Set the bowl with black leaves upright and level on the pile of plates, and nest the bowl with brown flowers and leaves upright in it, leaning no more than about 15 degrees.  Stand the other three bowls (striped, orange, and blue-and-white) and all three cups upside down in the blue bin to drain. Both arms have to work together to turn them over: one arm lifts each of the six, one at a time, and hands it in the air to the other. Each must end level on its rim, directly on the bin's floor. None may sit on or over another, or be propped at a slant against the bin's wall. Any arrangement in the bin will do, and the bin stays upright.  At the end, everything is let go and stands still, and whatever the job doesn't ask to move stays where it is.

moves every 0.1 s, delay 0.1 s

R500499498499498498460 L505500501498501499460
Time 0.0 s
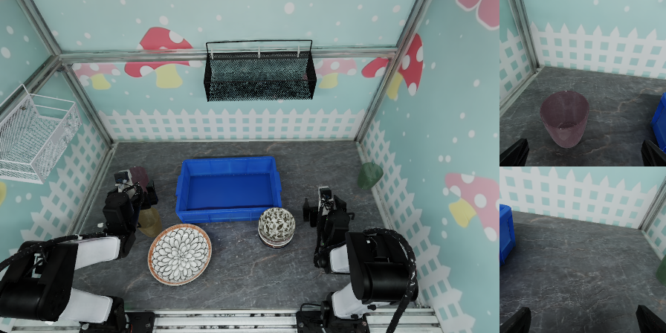C551 R561694376503525597599484501094 L404686384486523596599498515094

R500499497497497497460 L510500501497501498460
R499497492494493493460 L523498502493502495460
R499494487491489489474 L534492503491503493474
R498494484488486487483 L541486503490503492484
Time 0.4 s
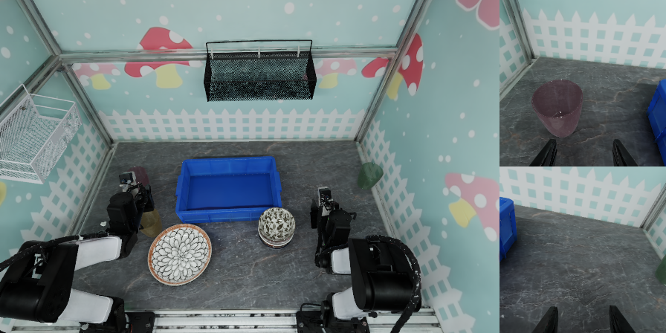C551 R561693374501528596598479505033 L410688383491531595599496511032

R495499482485484486500 L540488499488502491500
R494505487486486489500 L527497496488500493500
R493508485485486489500 L526501493486499494500
R493508483484486489500 L529500492485499494500
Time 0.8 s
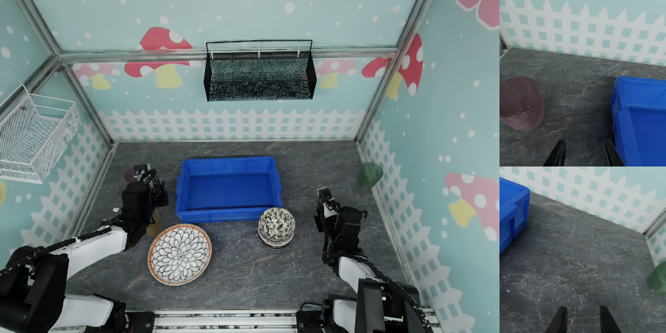C551 R561691369494539592593468520029 L423686383498542591599490507029

R495501486488487490500 L528495494488500494500
R495496486489487490500 L531493493488500494500
R495499483487486489500 L531498490485499494500
R494499484488487491500 L527500490486499495500
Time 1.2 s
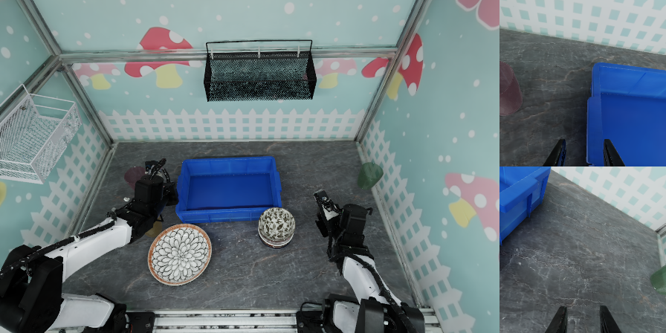C551 R560691365488550586586461534029 L435684381504552585599484505029

R494496483489486490500 L531501489485500495500
R494498481488486490500 L530504486483500496500
R495497483489487491500 L528503488485500497500
R495495482489487491500 L532501485485500496500
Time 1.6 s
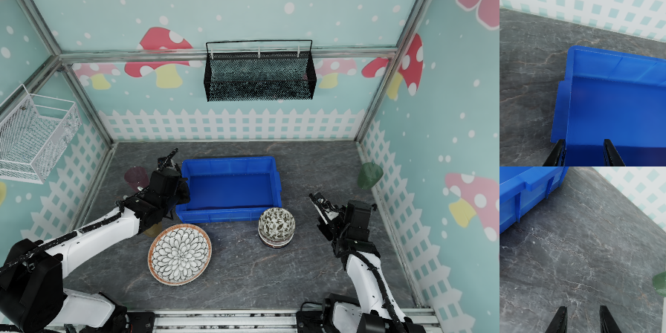C551 R559690361485560579576457548029 L446682379510562578598479504029

R495495480488486490500 L533502483483500496500
R496495481489487491500 L530502484485500496500
R496494480489487491500 L531501482484501496500
R495496478488486490500 L531502479483501496500
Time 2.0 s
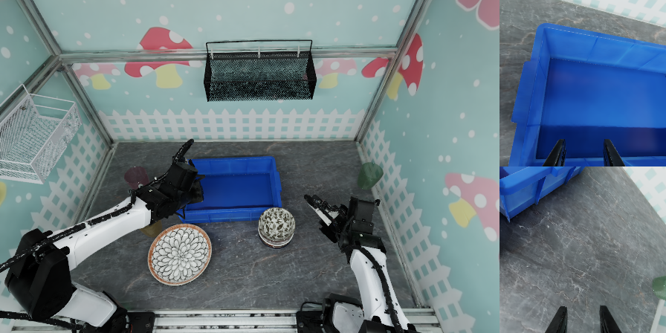C551 R559689356483569570565455561029 L457682375514571569597476505029

R495496480489488491500 L529501481484501496500
R496496479488487491500 L531500479483501496500
R497497477487487489500 L531501477482501497500
R498498479488489490500 L529501479484501498500
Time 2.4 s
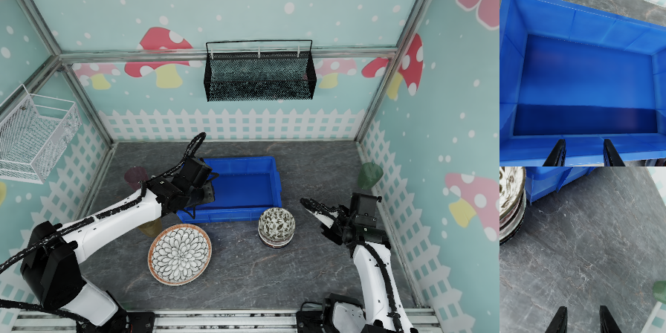C551 R558687352482577562553455572029 L468680370520579558596471506029

R498498478487488489500 L530501475483501498500
R497499476486487489500 L529501472481501498500
R497498478487489490500 L526500475483500499500
R497497477487488489500 L527499473482501499500
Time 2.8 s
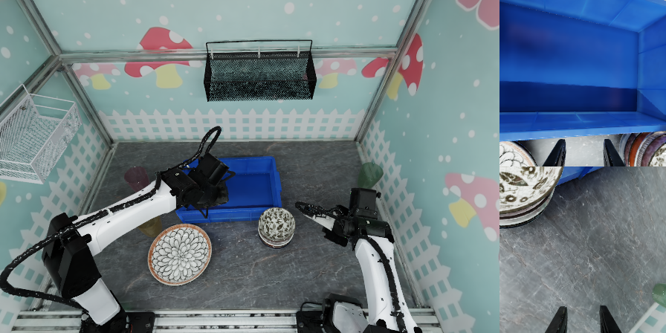C551 R558686347484584552539457581029 L480678365525585546594468508029

R498498475486488488500 L527500470481501499500
R499498477487489490500 L524500472483501500500
R499498475486489489500 L525500469482501500500
R499498474486488489500 L524501467481500500500
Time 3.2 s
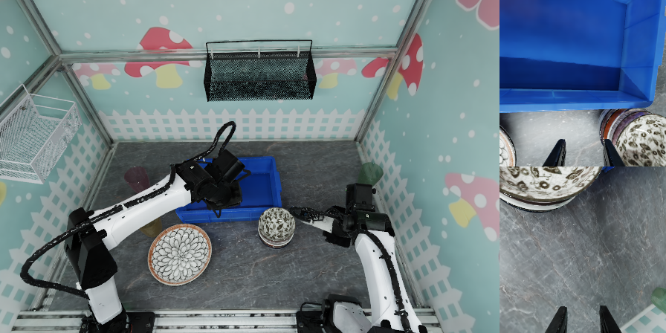C551 R557685343488590542526462589029 L490677359529590533594466510029

R499497476486489489500 L522501470482500501500
R501497477487490490500 L518504471483500501500
R501497478488492491500 L513505473484500502500
R501497479490493492500 L510506476486500503500
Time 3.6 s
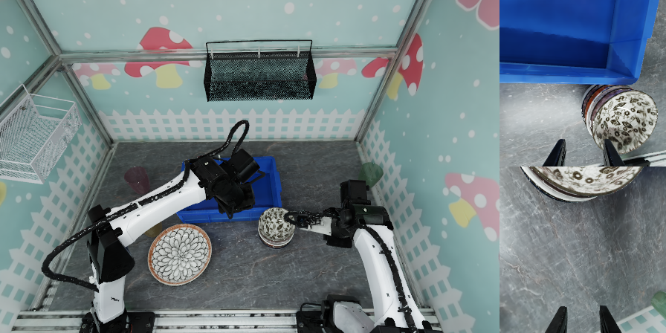C551 R557684339493594533513468594029 L499676352532593521593465513029

R501497481491494493500 L509505479488500503500
R501497484492495495500 L507505481490500503500
R501497486492496496500 L504505483491500503500
R501497487493496496500 L502505485492500502500
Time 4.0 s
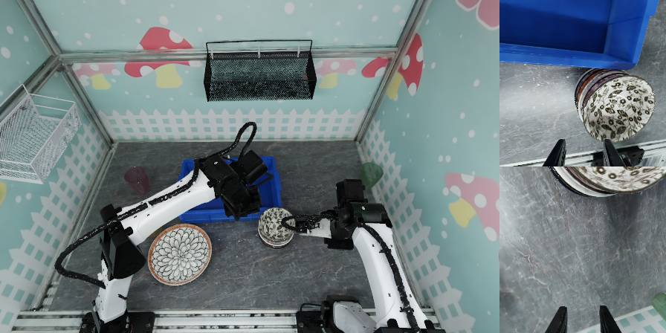C551 R557684336496596528507472596029 L503676349532594514593466515029

R500498487493496496500 L502506487493500502500
R500497487493496496500 L503506488493500502500
R500497487493496496500 L504507488493500503500
R500497489494497497500 L503506490494500503500
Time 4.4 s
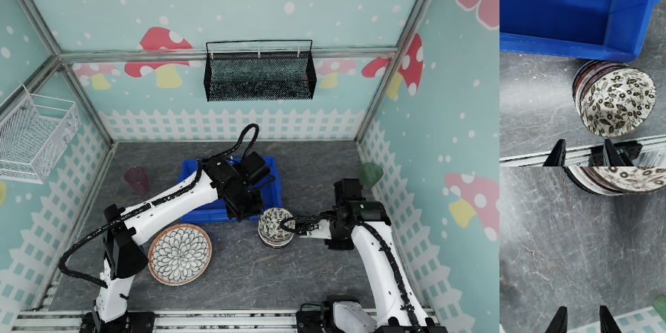C551 R557684335498597525502475597029 L505677347532594510593466517029

R500497489495498498500 L500505491495500503500
R500497490496499499500 L497503492496500503500
R500497491496499499500 L497502493497500503500
R500497491496499499500 L497502493497500503500
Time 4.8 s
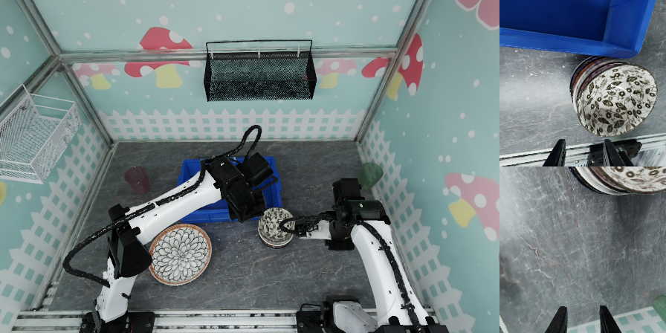C551 R557684334499597524501476597029 L505678346532594509593467517029

R500497492496499499500 L497502493497500502500
R500498493497499499500 L497503494497500502500
R500500494 L497503496
R500501496 L498502498
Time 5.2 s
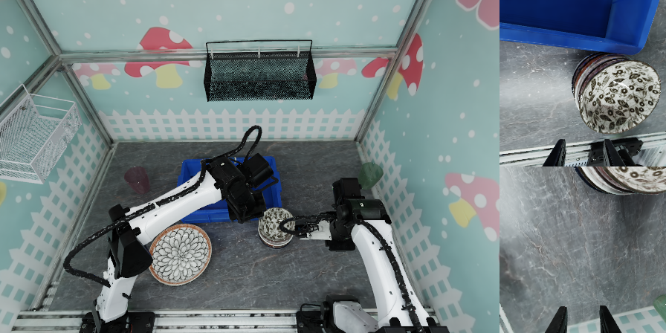C551 R557683333500598522500478598029 L505678345531595507593469518029

hold
hold
hold
hold
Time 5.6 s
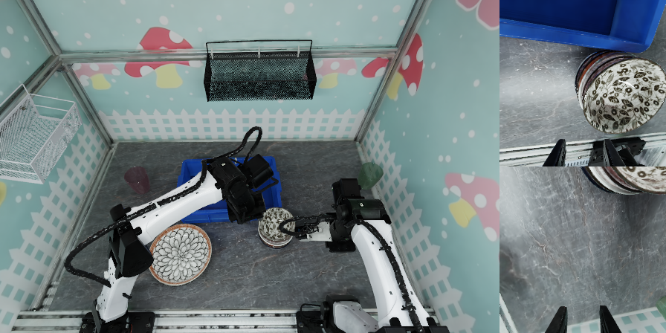C551 R557683332500598521500479598029 L505678344530595506593469518029

L507501504502500496500
L512503507504500492500
L512515507503500490500
L508521504503500490500
L507510504504500489500
L510499506505499488500
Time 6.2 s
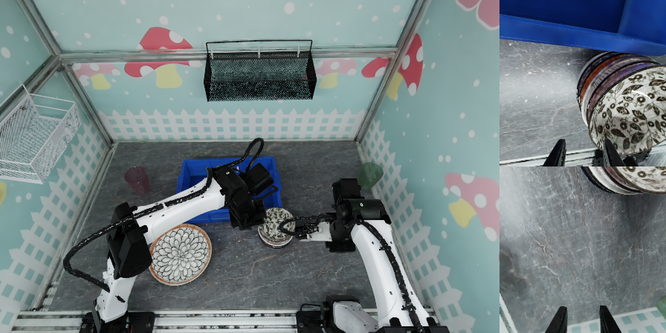C551 R557683332500598521500479598029 L506690344531595503593469518029

L512493508506499489500
L509494506505499491500
L506497504504500493500
L504497503503500494500
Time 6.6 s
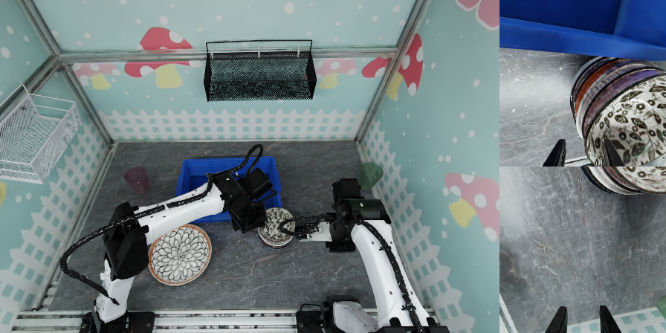C551 R557683332500598521500479598029 L508693345536593505591463518029

L503495503503500495500
L503495503503500495500
L503497503503500496500
L502499502502500497500
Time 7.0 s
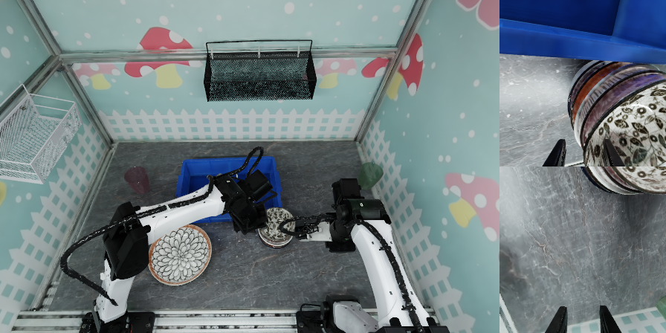C551 R557683332500598521500479598029 L509694345538592506591462518029

L502497502502500497500
L501497502502499497500
L500497502501499497500
L500497502
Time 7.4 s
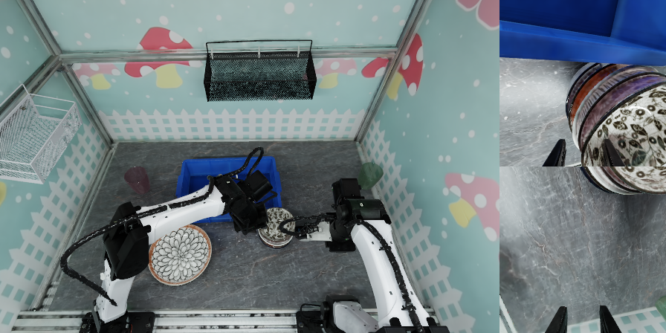C551 R557683332500598521500479598029 L509694345538592506590461518029

L499497502
L500497501
L500496501
L500493501
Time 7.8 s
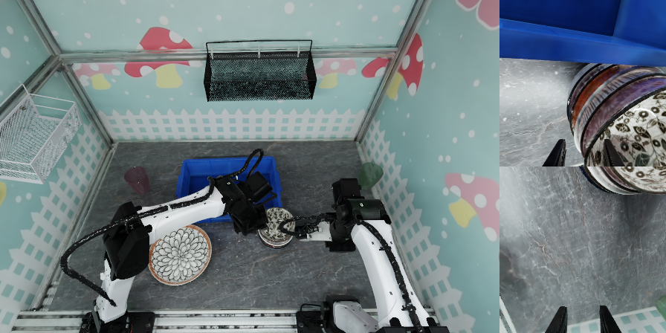C551 R557683332500598521500479598029 L509696345538592506590461518029

L501491501
L500492500
L500496500
hold
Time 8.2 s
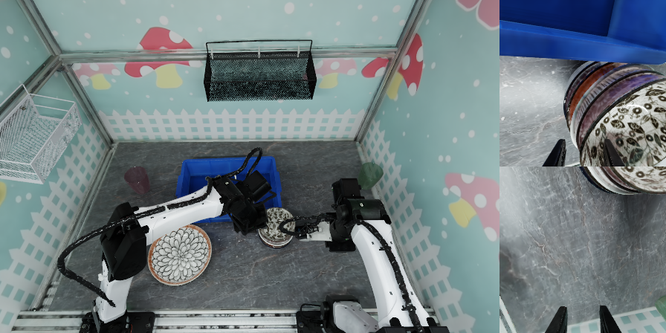C551 R557683332500598521500479598029 L510693345541591507589458517029

L499502500
L499502500
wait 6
L500501499500500501471
L500501500500500501471
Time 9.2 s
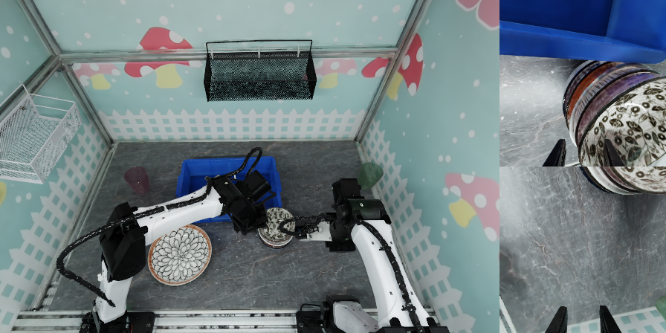C551 R557683332500598521500479598029 L510693345541591507589458517010

L500501500500500501490
hold
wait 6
R498500500 L501493501
R495500500500499500500 L501485501
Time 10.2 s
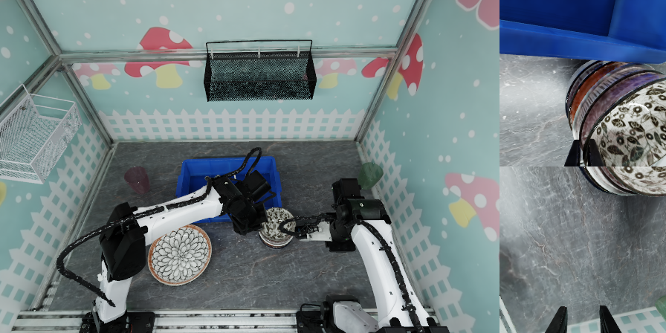C551 R557683332500598521500479598029 L509693345540591507590460518004

R490499501499497500500 L498471500
R488499501499497500500 L495460500
R488499501499498500500 L493457499
R488498501500498500500 L480464495503501499498
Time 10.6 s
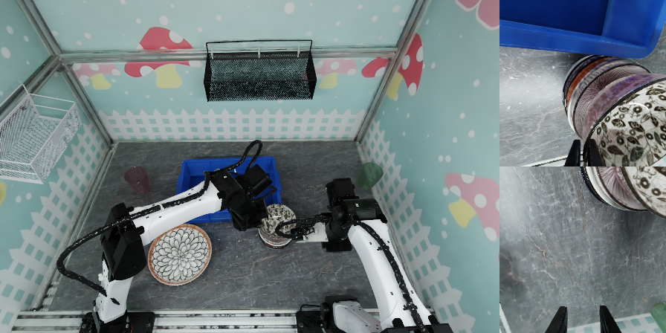C551 R553683332498598521494479598029 L509684345539592507590460518004

R488497502500498500500 L466470492504501499498
R487496502500498500500 L455473490505501499498
R487496503500498500500 L451473490506501498498
R487495503500499500500 L454476492507501497498
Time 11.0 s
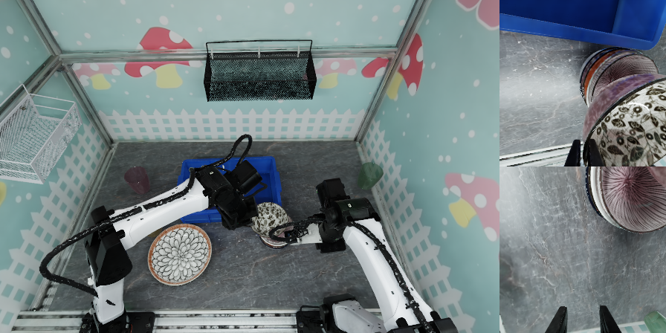C551 R548683332497598520488479597029 L497679342538592508591462518004

R487495503500499499500 L455482492506502498498
R492496503 L471488496505502498498
R492496503500500499500 L471492496505502498498
R491496503500500500500 L467495494504502498498
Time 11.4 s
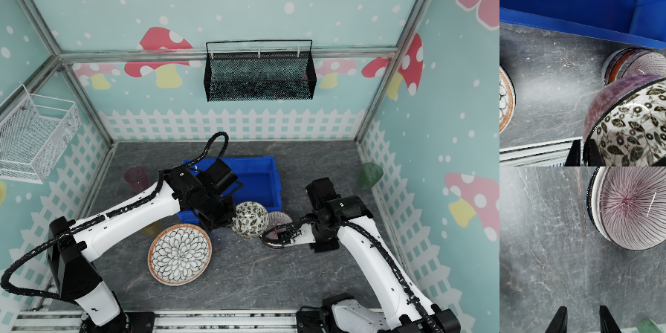C551 R544683332496598520484480597029 L486676340537592511591461517004

R488495503500498500500 L458496491504502499498
R491496503 L471491495505502497498
R491496503500500500500 L472492494504503497498
R490496503500499499500 L468498493503503499498
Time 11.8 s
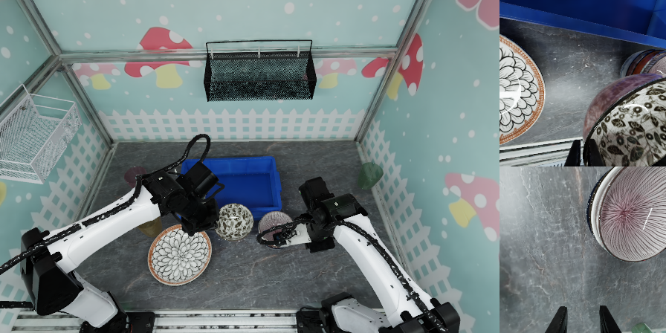C551 R541683332495598519480480596029 L474675338536592512591462517004

R487495503500498499500 L459503491501503500498
R491496503 L469501492501503499498
R491496503501500500500 L471501490501504499498
R490497503501500500500 L470504489500504499498
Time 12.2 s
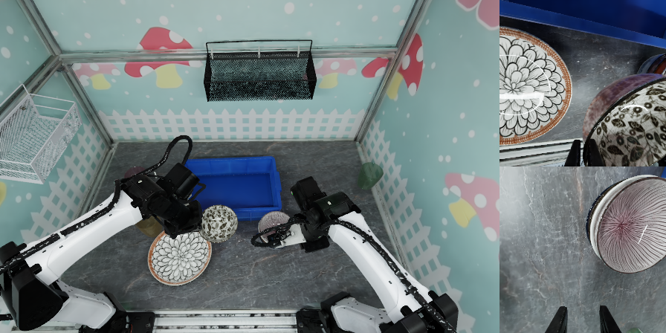C551 R537682332495598519476480595029 L463677337534593513592464518004

R487496503501498500500 L462508486499504500498
R490496505 L470505489499503500498
R490496506501500500500 L471506488499504500498
R488497506501500500500 L470509488498505499498
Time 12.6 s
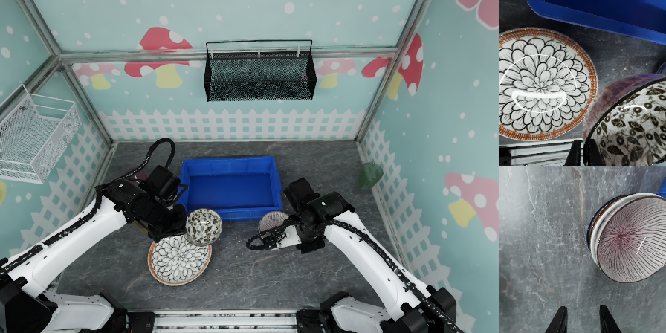C551 R534682331494598518472481594029 L452679335532594513592466519004

R486497505501498500500 L463513486497505500498
R489497505 L472509488498504500498
R491498506 L478510487498505500498
R492500506501501500500 L482512487498506499498
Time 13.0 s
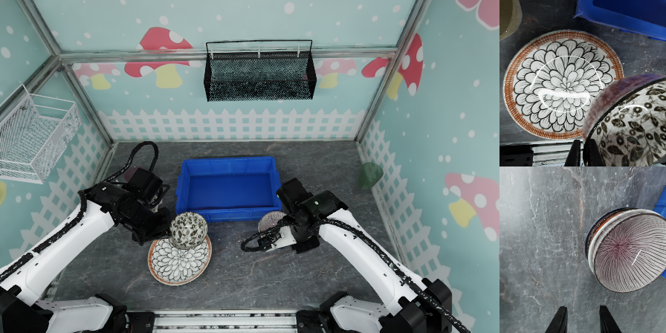C551 R530683331494598518468481593029 L441682333529595511593469520004

R492501506501500500500 L481515486497505499498
R492501506 L482513488498504499498
R494500506 L488510489499504498498
R495500506 L492508490499504497498
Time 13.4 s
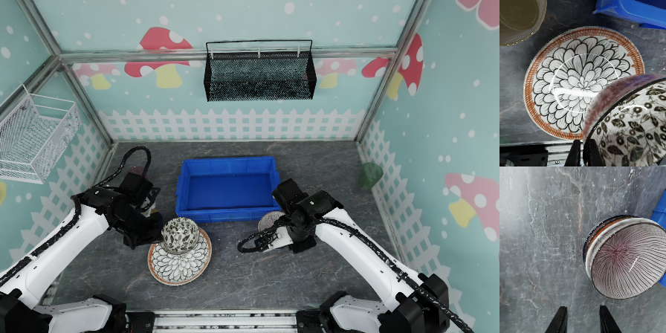C551 R528683331493598518466481592029 L434686331528596508594471520004

R496500505501501500500 L495508491499504497498
R497501505 L497509492499504497498
R497501504 L498509492499503497498
R497502504 L499509493499503497498
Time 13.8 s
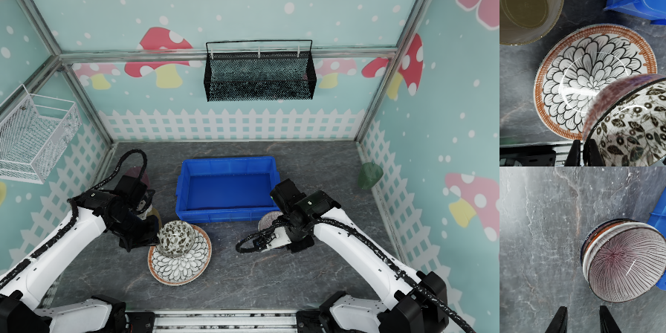C551 R527684332493598518466480592029 L431688330527596506594472520004

R497502504 L499508494500502497498
R498503503 L501506496500502497498
R499502503 L502504496501502496498
R500502503 L503502497501502496498
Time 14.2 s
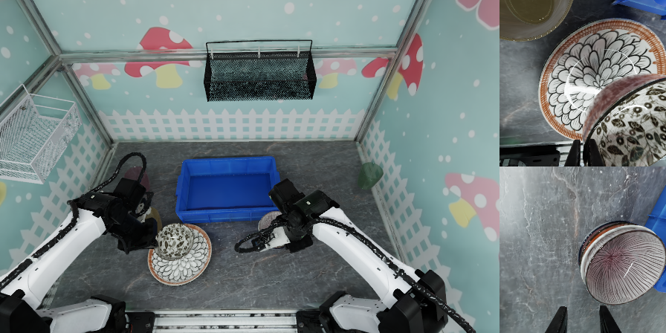C551 R526684332492598519466480592029 L430689329527596506594473519004

R501502502 L503503497501502496498
R501502502 L504502496501502497498
R501501502 L504502496500502497498
L503501497500501497498
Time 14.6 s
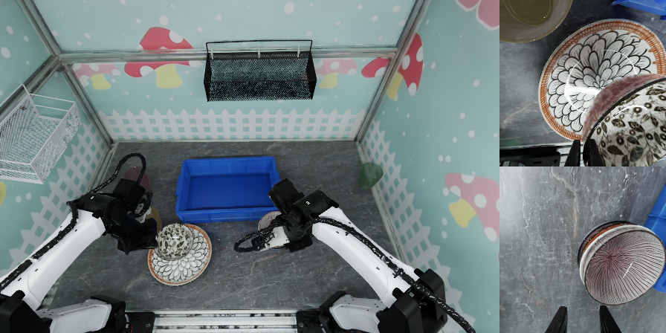C551 R526684333493598519466480592029 L430690329528596506594472519004

L503501498
L502501499
hold
hold
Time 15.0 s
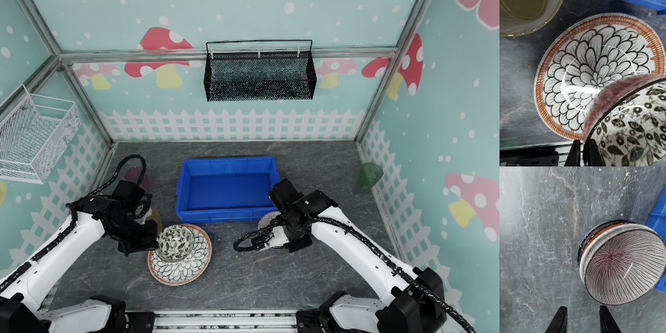C551 R526684333494598518467481592029 L431690328530595506594469518004

hold
hold
R498502503501499500500 L501503503501500500498
R497505506502499501500 L502506505502500499498
R496514507 L502516505501500498498
